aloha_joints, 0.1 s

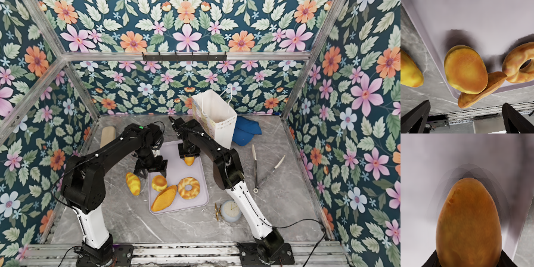R joints 36 153 146 -78 0 26, 429 -2 28, 5 4 -100, 16 -99 -3, 50. L joints -24 108 89 -77 13 -21, 284 139 110, -20 -14 -97, -2 -99 15, 88. Camera -124 -52 893, 63 -1 -77, -1 -100 0
[-0.415, 1.894, 1.552, -1.349, 0.223, -0.371, 0.93, 0.623, 2.668, 2.548, -1.366, 0.003, 0.449, 0.53]

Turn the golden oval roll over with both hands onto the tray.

[-0.415, 1.892, 1.553, -1.346, 0.228, -0.368, 0.93, 0.623, 2.660, 2.545, -1.365, 0.003, 0.449, 0.47]
